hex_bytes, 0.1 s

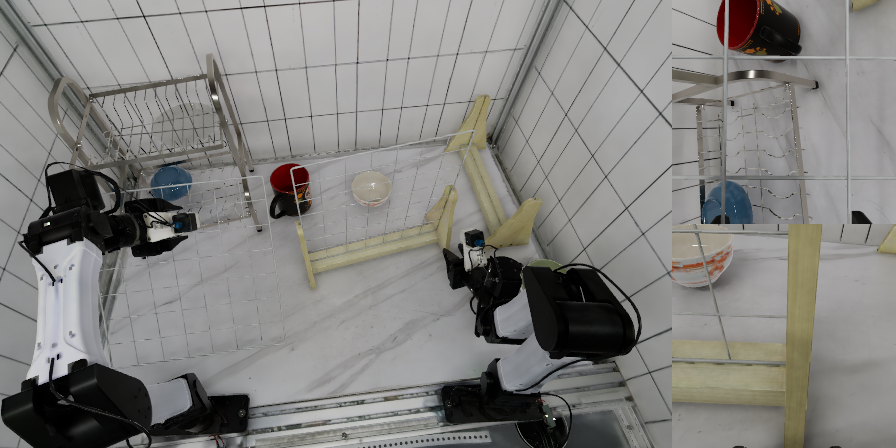R 269 803 445, -26 34 90, 96 0 28, 38. L -333 606 408, 39 70 60, 11 61 -78, 52. Camera 864, -2 83 55, 100 3 0

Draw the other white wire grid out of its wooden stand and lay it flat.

8008008008028098049557D78618907928127D5DDD
